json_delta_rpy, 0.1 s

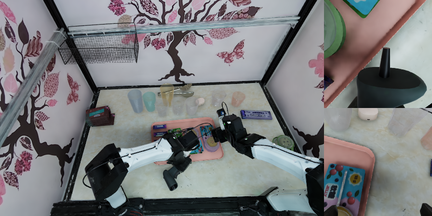R 340 -178 115, 74 4 -67, 27 -93 25, 90. L 171 38 69, 6 -16 -99, -67 -74 7, 33. Camera -120 76 886, 60 5 -79, 2 -100 -5

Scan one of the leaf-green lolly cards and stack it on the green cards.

{"right": {"position": {"x": -3.0, "y": 12.6, "z": 1.0}, "rotation": {"roll": -1.3, "pitch": 2.4, "yaw": 2.7}}, "left": {"position": {"x": 3.5, "y": 6.4, "z": 1.1}, "rotation": {"roll": -1.4, "pitch": 0.5, "yaw": 3.9}, "grip": 0.00}}
